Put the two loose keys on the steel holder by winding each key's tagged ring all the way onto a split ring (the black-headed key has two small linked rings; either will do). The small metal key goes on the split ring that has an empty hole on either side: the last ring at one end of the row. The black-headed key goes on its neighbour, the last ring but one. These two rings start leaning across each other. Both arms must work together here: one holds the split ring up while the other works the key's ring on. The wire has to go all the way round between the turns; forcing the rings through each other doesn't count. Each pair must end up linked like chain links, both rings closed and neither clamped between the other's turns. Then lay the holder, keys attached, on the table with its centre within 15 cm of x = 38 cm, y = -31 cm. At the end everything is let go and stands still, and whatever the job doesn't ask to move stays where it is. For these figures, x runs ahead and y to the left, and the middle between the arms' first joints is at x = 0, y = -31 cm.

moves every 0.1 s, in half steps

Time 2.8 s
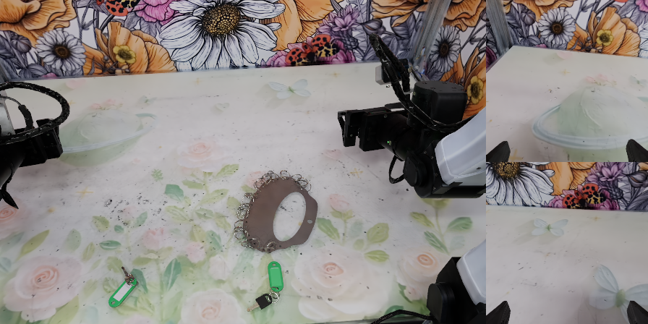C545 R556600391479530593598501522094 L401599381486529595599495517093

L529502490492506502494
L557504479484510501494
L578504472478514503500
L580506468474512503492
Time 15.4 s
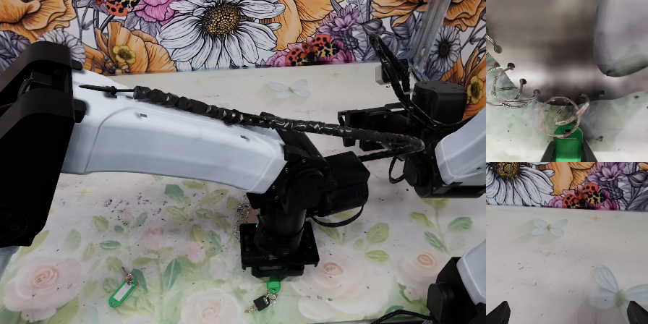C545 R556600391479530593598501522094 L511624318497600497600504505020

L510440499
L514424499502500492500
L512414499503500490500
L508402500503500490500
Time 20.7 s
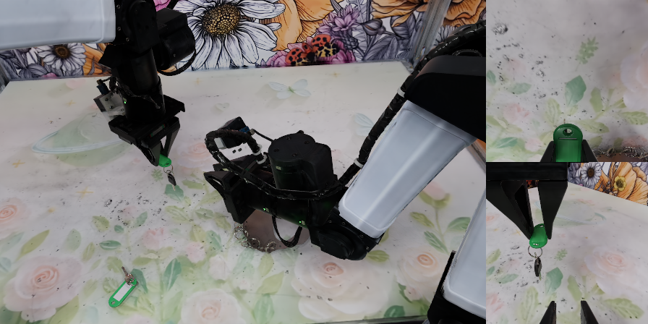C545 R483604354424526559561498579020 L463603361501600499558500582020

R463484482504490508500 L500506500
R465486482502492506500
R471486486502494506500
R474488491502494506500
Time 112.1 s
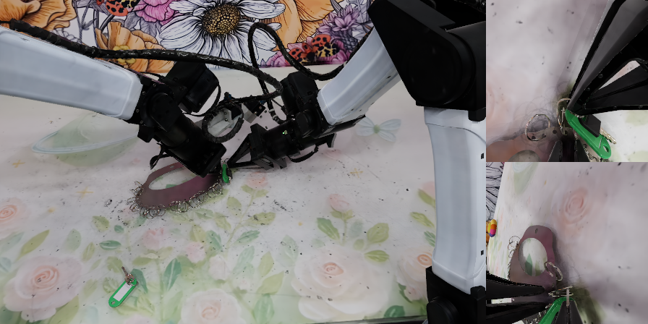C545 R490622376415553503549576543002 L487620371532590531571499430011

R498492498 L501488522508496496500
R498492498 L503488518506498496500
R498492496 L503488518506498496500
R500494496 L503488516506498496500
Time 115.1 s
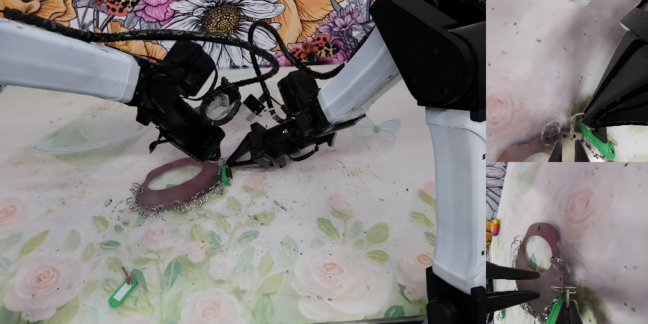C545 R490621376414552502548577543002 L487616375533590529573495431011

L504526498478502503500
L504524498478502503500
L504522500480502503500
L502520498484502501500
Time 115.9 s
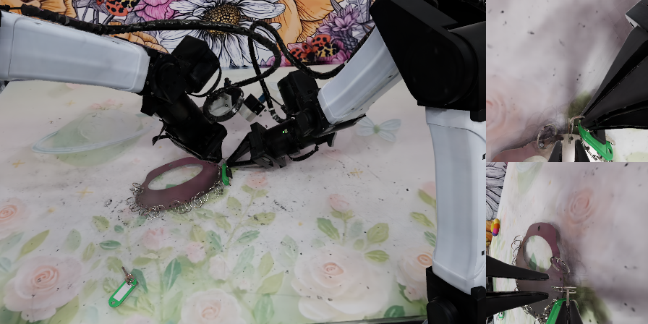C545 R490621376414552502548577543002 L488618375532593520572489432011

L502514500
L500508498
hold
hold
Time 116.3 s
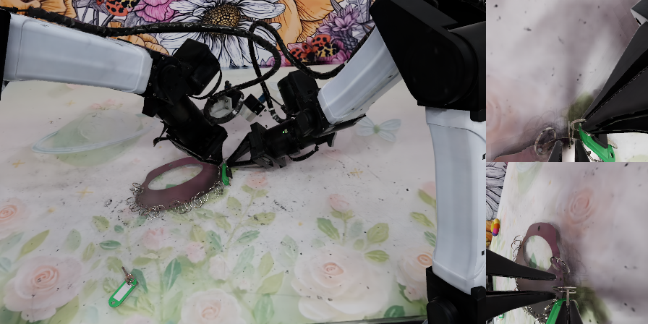C545 R490621376414552502548577543002 L488619375532593518572488432011

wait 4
L502502502
L502502502
hold
hold
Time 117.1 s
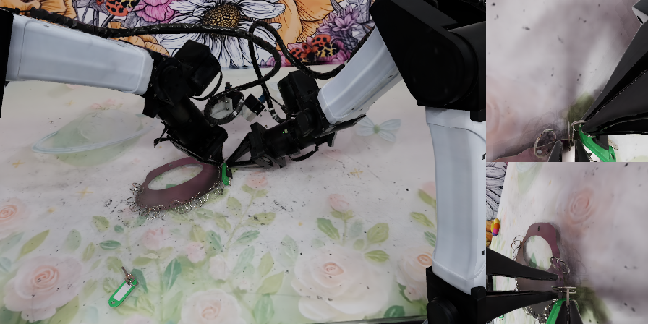C545 R490621376414552502547577543002 L488620375532593517572488432011

L502500502500500500495
L502500502500500500495
L502500502500500500495
hold
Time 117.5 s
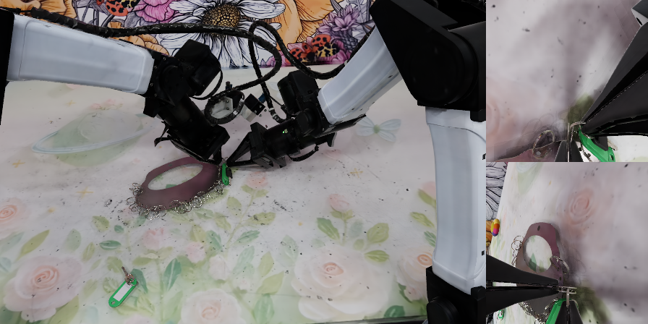C545 R490621376414552502548576543002 L488619375532593517572488432003

hold
hold
L500500500500500500505
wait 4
R500500500496498500500 L500500500508498494500
R500500500490496499500 L500500500515498489500
R500500500486494499500 L500498500523498483500
R498502498484494499500 L498492500525496481500
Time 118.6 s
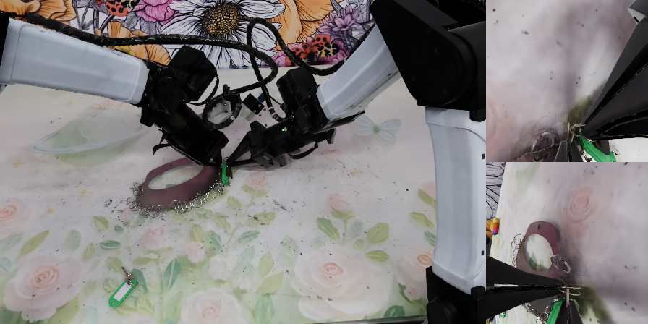C545 R490621376415553500548577542002 L488620375537590523571489431003

R498502498482494501500 L498492500525496479500
R498502500482494501500 L498492500525494477500
R498504498480492501500 L500492500525494477500
R498504498480492501500 L500490500525494477500
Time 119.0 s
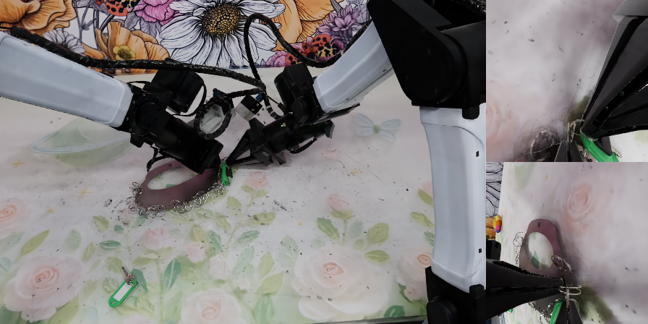C545 R490621376416554494548579538002 L488621375545582535571491430003

R500504498480492501500 L500490500525496477500
R500504496480494501500 L502488498525496475500
R500504496484494503500 L502488498519496481500
R500506494488496503500 L502488498511498487500
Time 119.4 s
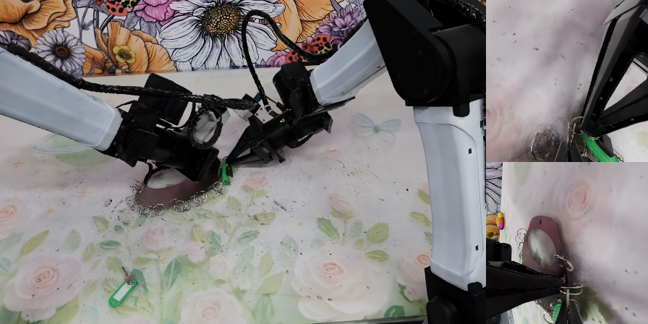C545 R489621376416553489547581534002 L487621375551574544571492430003

R500506494492498502500 L502488496504498492500
R500506494492498502500 L500488496502498494500
R500506494492498502500 L500488496502498494500
R500506494492498502500 L500488496502498494500
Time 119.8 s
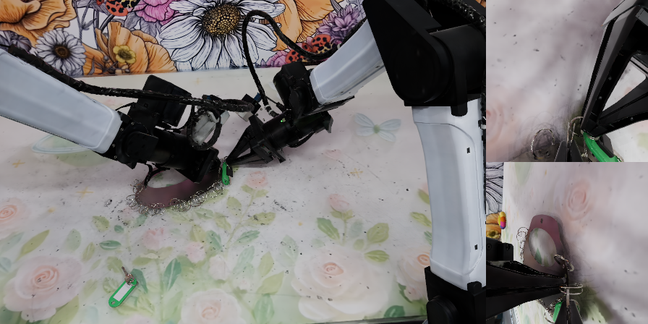C545 R490621376416552488546582533002 L488621375552573545572492431003

R500506494494500502500 L500488496
R500506496 L500488498
R500506498 L500488500
R500506498 L502490500
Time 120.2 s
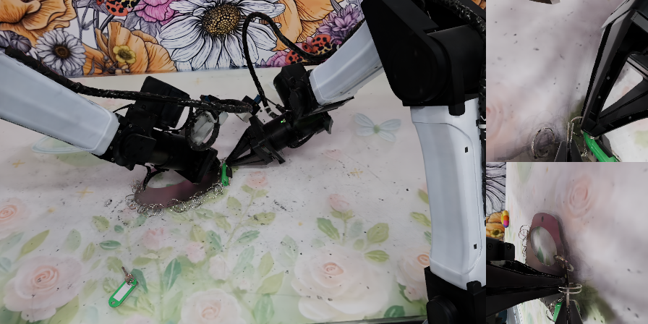C545 R489621376415551486545583532002 L487620375552572545572491431003

R500504500 L502492502
R502504500 L502492502
R502504500 L502494502
R502504500 L502494502
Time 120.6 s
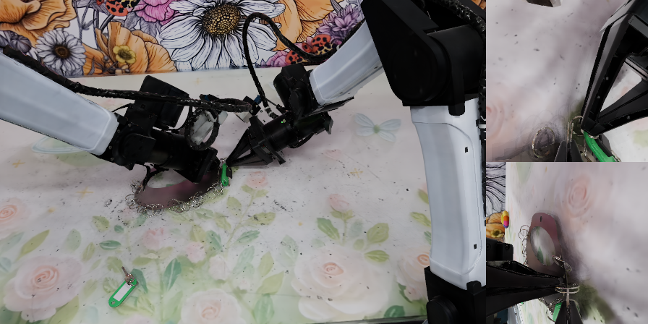C545 R489621376415551486545584531002 L487620375552572545572491431003

L502496502
L502496502
L502496502
hold
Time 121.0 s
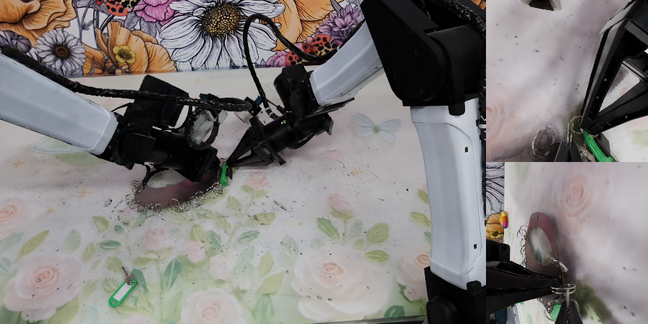C545 R490621376415551487546583531002 L487620375553572545572491431003

hold
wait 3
L502500502508500494500
R498498500500500504500 L502498502517500489500
R498498500498500506500 L502498502523500483500
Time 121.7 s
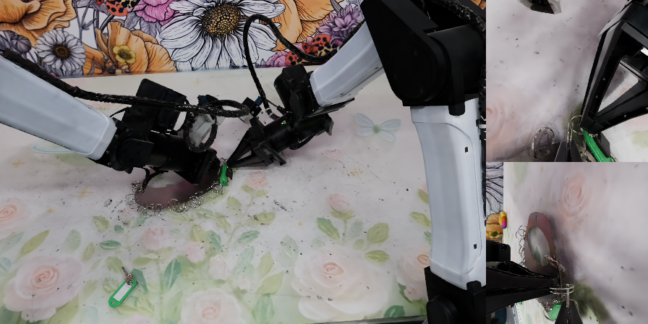C545 R490622376415552487546583531002 L487620374555569548572491431003

R498496500498500508500 L502496502525500479500
R496496500497500510500 L502494504525500479500
R498496500497502510500 L504494506525502477500
R498498502497502510500 L504496508525502477500
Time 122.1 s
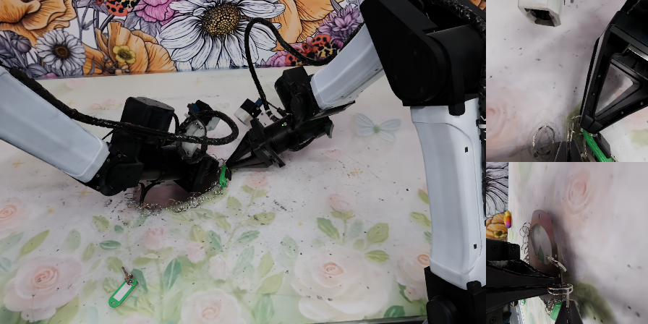C545 R489621375414549486543585530002 L487619373560558555571493430003

R500498504497502510500 L506496508527502475500
R500496504495502510500 L507494510529500476500
R500498502495502510500 L508494508529502476500
R498498500496502508500 L506494508521502481500
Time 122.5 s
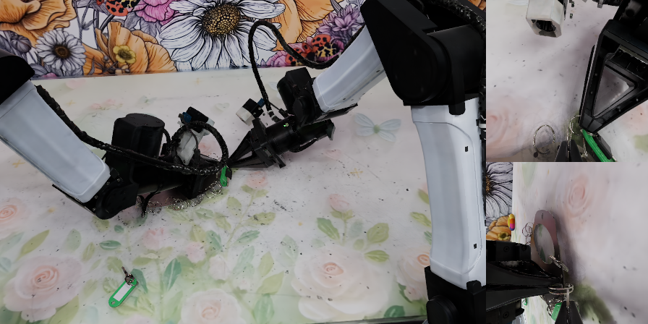C545 R490621376412546488542586529002 L487619374565545561570495429002

R496498498496500508500 L506494506513502485500
R496498498496498506500 L504494504507500490500
R498498496496498504500 L504496504506500492500
R498500496 L504498502504502492500
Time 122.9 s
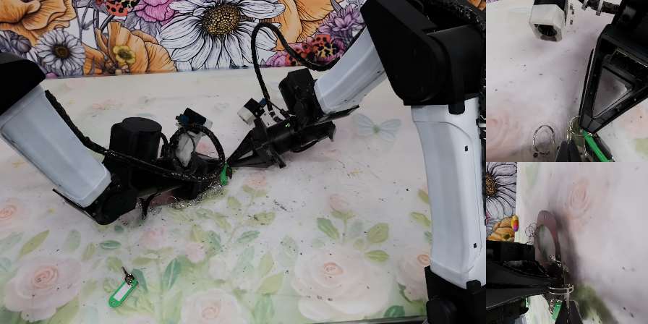C545 R490621376411544488540587528002 L487619374566542562570495429002

L504498502504500494500
L502498502504500494500
L502496502
L502496502
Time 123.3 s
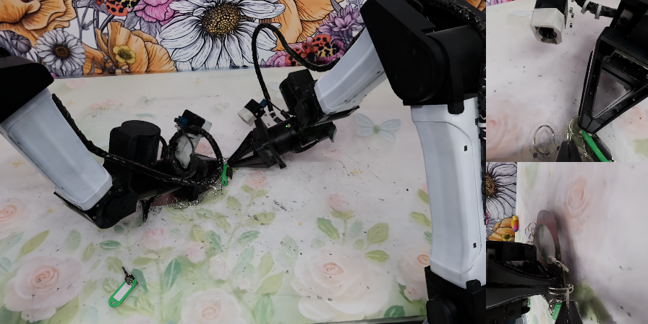C545 R490621376411544488540588527002 L487619374567540563570495429002

L502496504
L500496502
L500496502
hold
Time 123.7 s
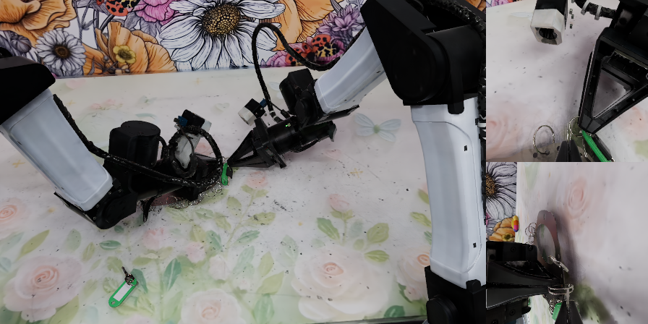C545 R490621376411544488540588527002 L487619374567539563570494429002

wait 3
L500498502500500500514
L500498502500500500509
hold
R502496506 L496514498494500506500
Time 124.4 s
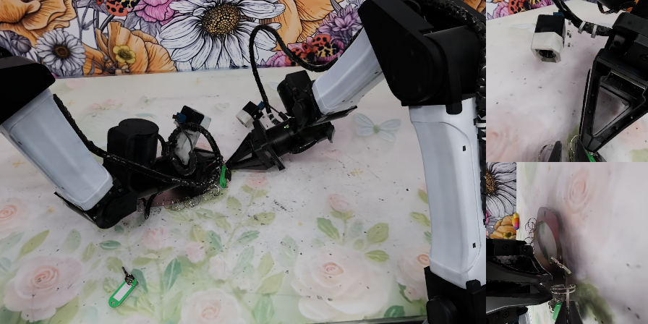C545 R489621375411544486540588526002 L488616375569535564569495428011

R504496508 L494520496492500506500
R503496510 L494520496492500506500
R502496508 L494518496492500506500
R502496508 L496514496483500517500
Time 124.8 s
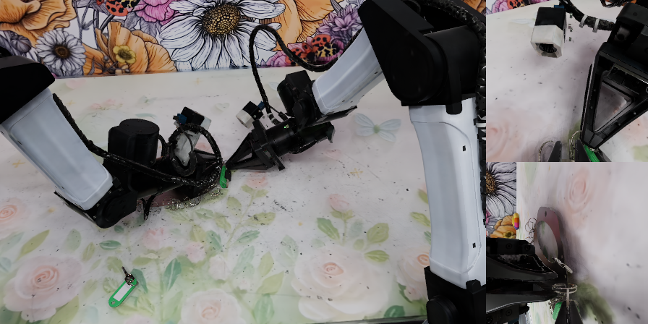C545 R489621375411544486540588526002 L488618375568538562569494428011

R500496506 L496504498475502527500
R500498506 L498492500470502532500
R500498506 L496492496468502538500
L491514487462502544500
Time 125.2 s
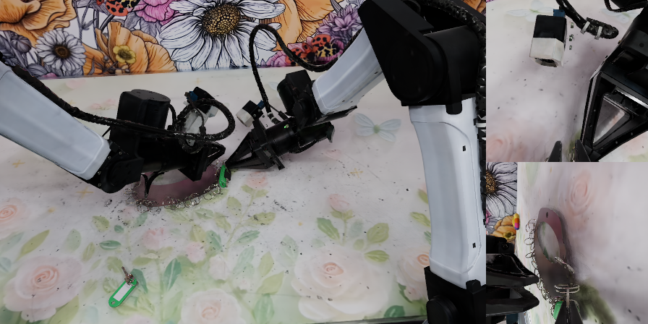C545 R489621375411544486539588527002 L490613378564552557569494428011

L485534477455504550500
L483538473453504550500
L484530471455504550500
L486528469455506550500
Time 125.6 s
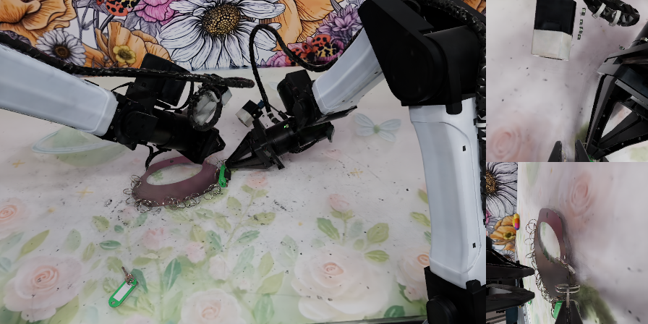C545 R489621375411544486539588527002 L490611380553571546570494429011

L486534467453506552500
L482548465451506553500
L478558461449506555500
L476554459449506555500
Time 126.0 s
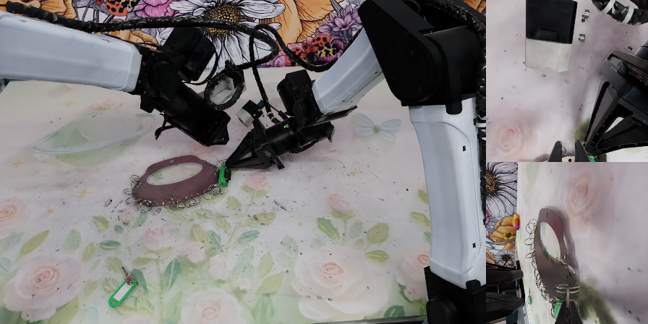C545 R489621375411544486539588527002 L491611382538587531570495428011

L476546459449506553500
L474540457462506542500
L472538454470504530500
L471538452479504523500
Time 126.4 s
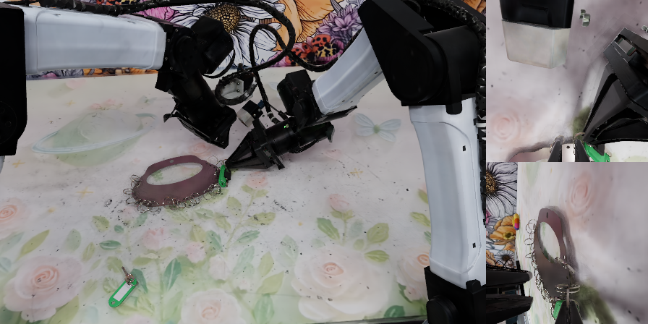C545 R489621375411544486539588527002 L490613380526595517570494428011

L482530467487504517500
L491526479491504514500
L495524484493504510500
L497520488496504508500
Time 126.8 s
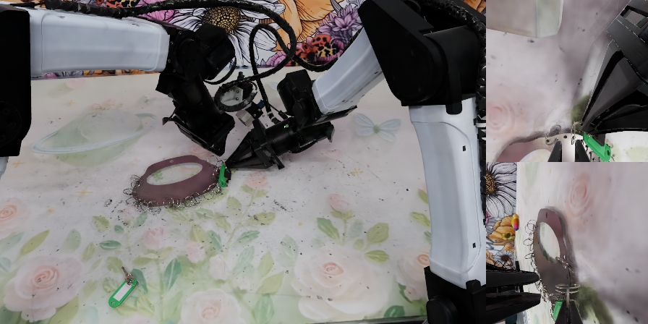C545 R489621375411544487540588527002 L489615377522597513569494428011

L498512492498502504500
L498506496
L498504498
L498504498
L498504498
L498504498
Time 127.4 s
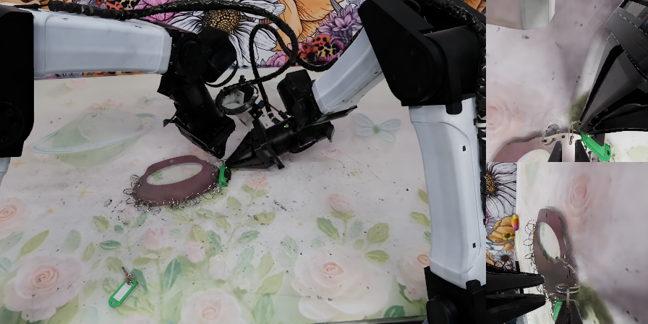C545 R489621375411544487540588527002 L488616376520597512569495427011

hold
hold
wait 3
L502498504
R500500500502498498500 L502498502
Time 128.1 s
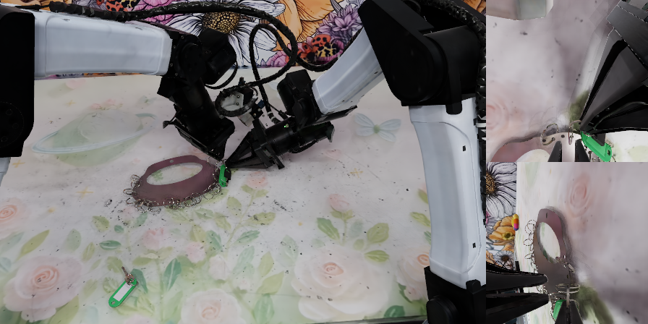C545 R489621375411544487540588527002 L488617376520597512569495428011

R502502500502496494500
R502504498502496492500
R502508496503494490500
R503512490503494488500
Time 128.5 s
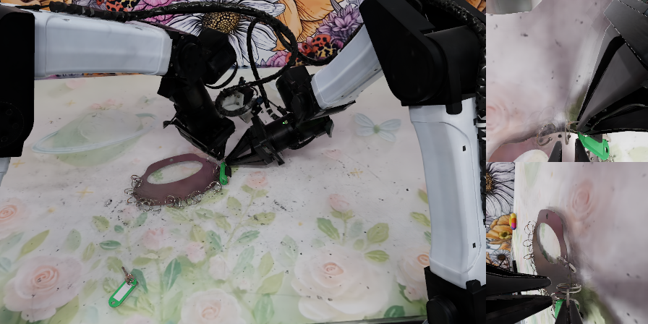C545 R489620376412546486541586530002 L488617376520597512569495427011

R503514490503492488500
R501516488501492486500
R501518488501492486500
R501518488499494490500
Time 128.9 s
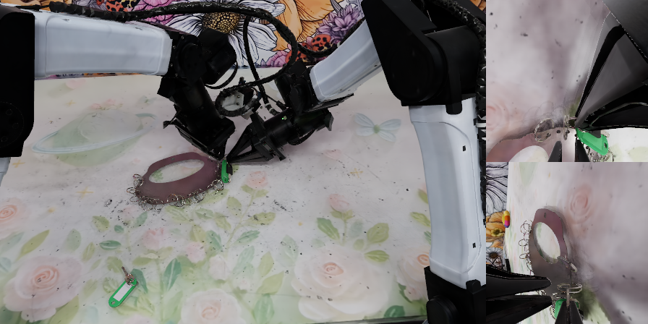C545 R490620378415551486544583534002 L488617376520597512569495427011

R501520484496496492500
R499520484494496494500
R499518484494496496500
R497518486496496496500
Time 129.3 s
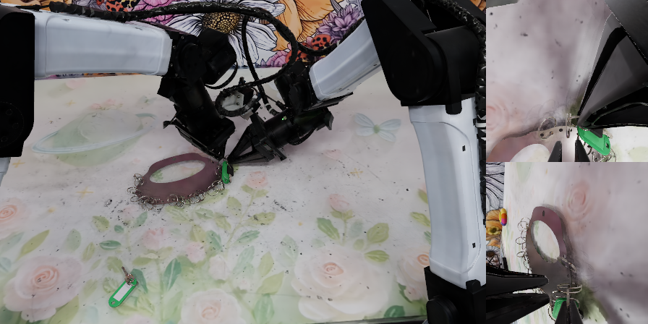C545 R490621377416552485545582534002 L488617376520597512569495427011

R497516488496498496500
R499512490
R500508494
R502508496
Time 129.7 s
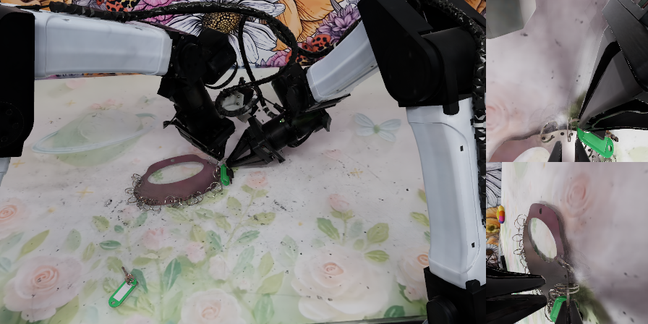C545 R489622376417553484546582535002 L488617376520597512569495427011

R502506496
R502506496
R502504496
R502504496
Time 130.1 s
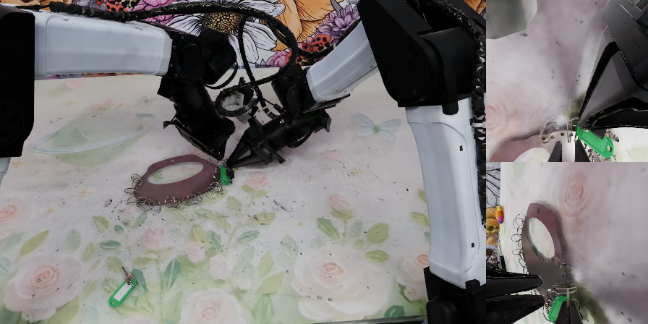C545 R490622376417553484546582534002 L488617376520597512569495427011

R502504496
hold
hold
hold
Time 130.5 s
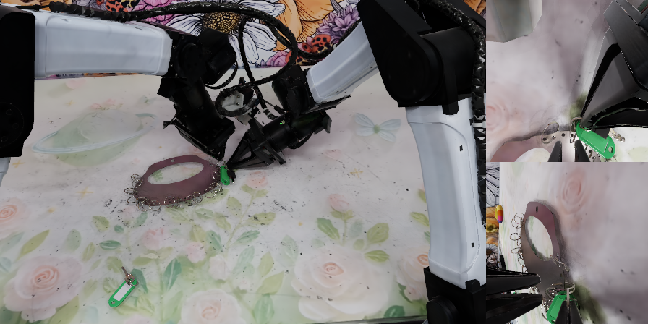C545 R490623375417553484546582534002 L488617376520597512569495427011

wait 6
L502498500
L502500498
L504502498
L506502496498500498500
L506504496
L506508498
L504512500
L506516500496500498500
L506514500
L506512500
L506514498
L506514498
L504514498
L506514500
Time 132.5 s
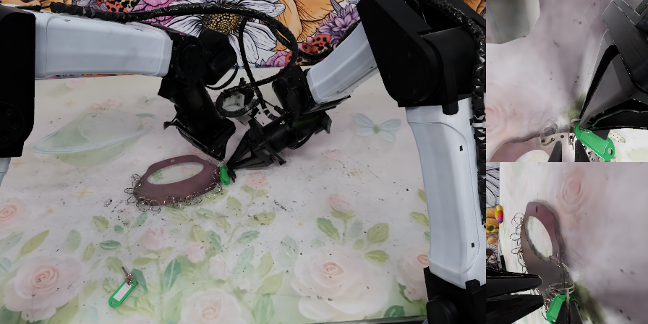C545 R490623375417553484546582534002 L489617376521597512568495427011

L504512500
L504510500
hold
L504496502
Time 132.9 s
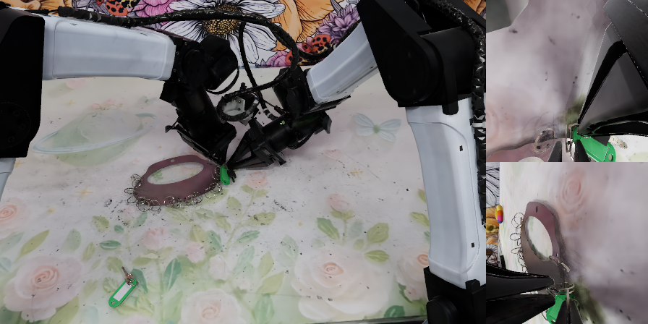C545 R490623375417553484546582534002 L489619375521597510568493427011

L502494504
L502494504
L502494504
hold
hold
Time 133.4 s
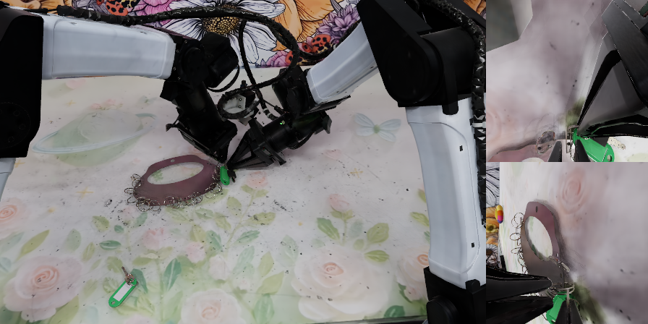C545 R490623375417553484546582534002 L490619376522597511568493427011

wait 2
L498504498
L498506498
L498508498
L498510498
L498512498
L498512496
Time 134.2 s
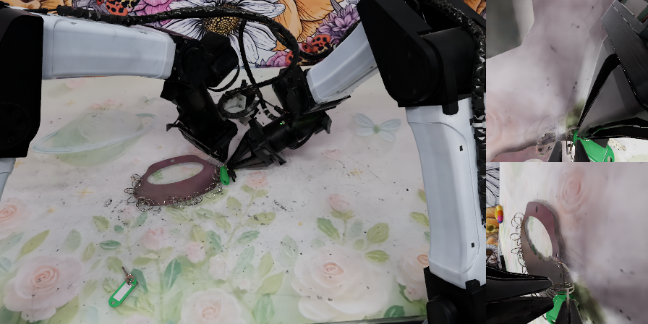C545 R490623375417553484546582534002 L490618377522597511568493427011

L496512496
L496512496
L494512496
L496512494
L496512494
L496510494
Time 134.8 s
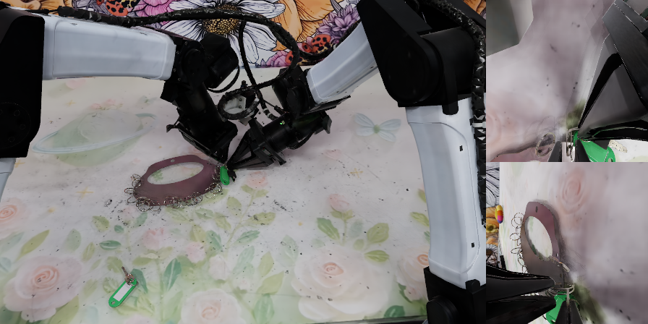C545 R490623375417553484546582534002 L490619376522597511568493427011

L496508496
L498502498
hold
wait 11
L500500500502500500495
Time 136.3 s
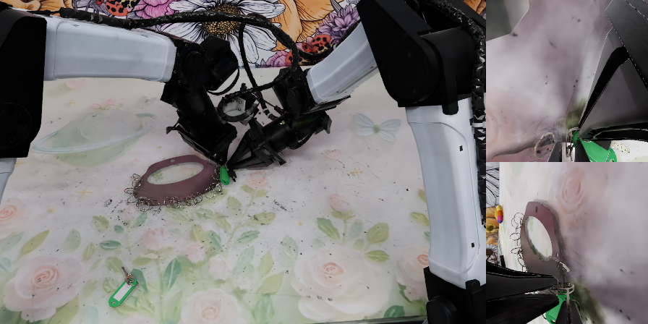C545 R490623375417553484546582534002 L489620376521597510568493428009

L500500500502500500495
hold
hold
hold
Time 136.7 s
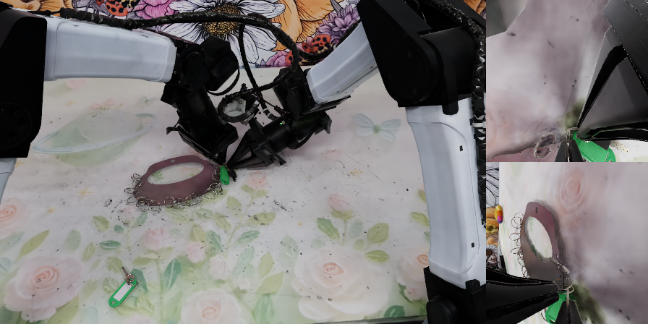C545 R490623375417553484546582534002 L490620376522597510568492427003

hold
hold
hold
hold
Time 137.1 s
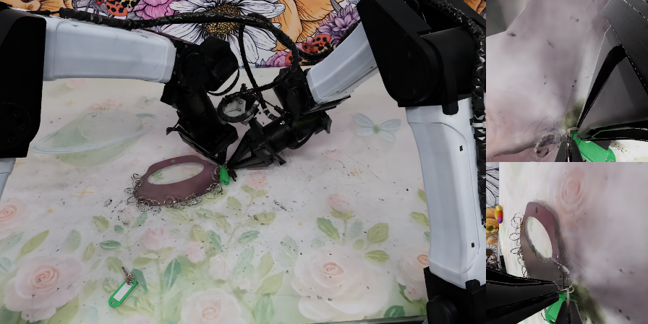C545 R490623375417553484546582534002 L490620376522597511568493427003

hold
L500498500509498490500
R498498500500500502500 L498498500517496483500
L498498500523496475500
R498498500502500504500 L500496504526496471500
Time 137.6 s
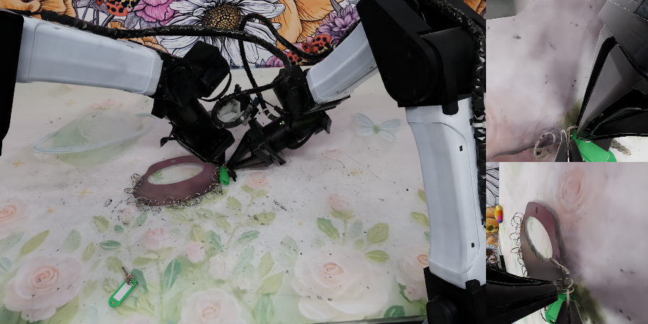C545 R490623375417553484546582533002 L489620375530593521569494428003

L502496504524496471500
R498498500504500504500 L502494504524496469500
R498498502504502504500 L502492506524496467500
R498498502504502504500 L502492506524498467500
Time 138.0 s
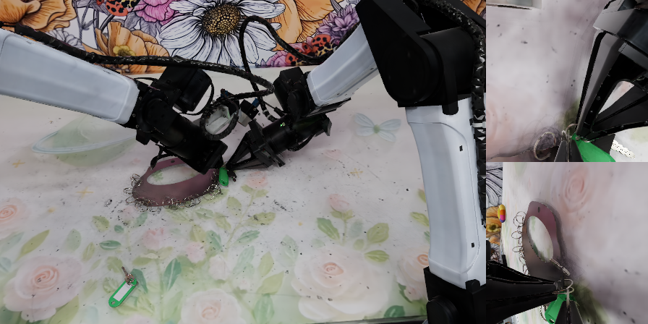C545 R489623375416552484544583534002 L489620374540585533570495428003

L504492508517500477500
R500498504 L506492508509500486500
R502498504 L506492508502500492500
L504492506500500494500
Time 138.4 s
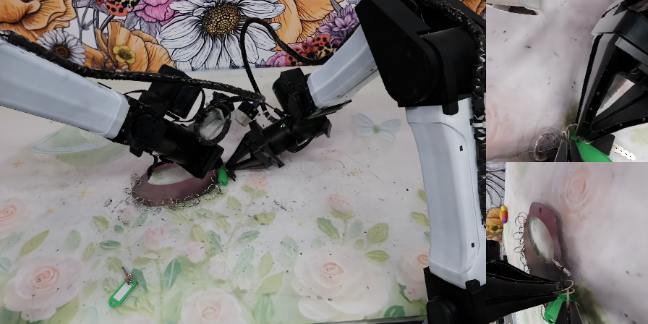C545 R489623375415550484543584534002 L489620374546580539570494429003

L504492506
L504492506
L504492506
L504492504
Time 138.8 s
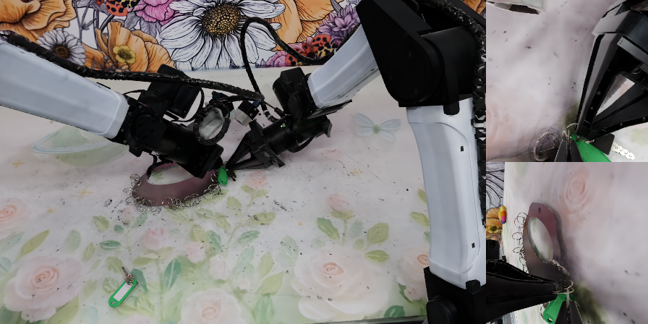C545 R489623375415551485544583534002 L489620374547579538570493429003

L504494504
L504494504
L504494504
L504494504
L504496504
L504496504
L504496504
L504496504
L504496504
